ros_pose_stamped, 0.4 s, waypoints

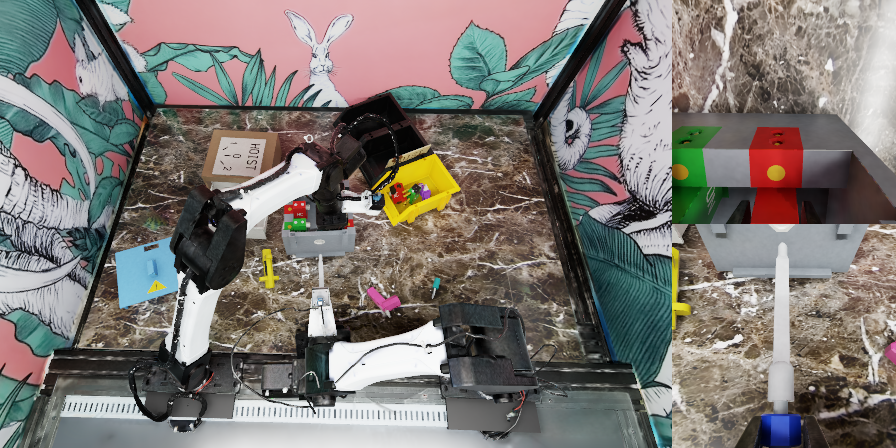R 107 38 72, 76 6 -65, 7 -100 0, 21. L 334 15 71, 1 -15 -99, -100 -7 0, 28. Camera -97 6 875, 47 1 -88, 2 -100 0
right_pose: {position: {x: 0.1073, y: 0.0384, z: 0.0722}, orientation: {x: -0.908, y: -0.033, z: -0.417, w: 0.016}}
right_gripper: {position: 0.0207}
left_pose: {position: {x: 0.3336, y: 0.0150, z: 0.0710}, orientation: {x: 0.729, y: -0.681, z: 0.055, w: 0.050}}
left_gripper: {position: 0.0284}

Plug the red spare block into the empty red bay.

right_pose: {position: {x: 0.1082, y: 0.0386, z: 0.0718}, orientation: {x: -0.907, y: -0.032, z: -0.420, w: 0.015}}
right_gripper: {position: 0.0000}
left_pose: {position: {x: 0.3312, y: 0.0172, z: 0.1076}, orientation: {x: 0.729, y: -0.681, z: 0.052, w: 0.050}}
left_gripper: {position: 0.0275}
